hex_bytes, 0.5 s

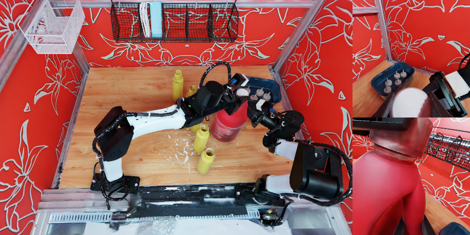R 296 662 462, -74 -2 67, 64 -31 70, 15. L 255 571 449, 87 14 48, 48 1 -88, 46. Camera 871, 1 86 51, 100 -1 0

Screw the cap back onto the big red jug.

7F67FB7FE8017FB7FCFFF81D80B7F2CAB801778938
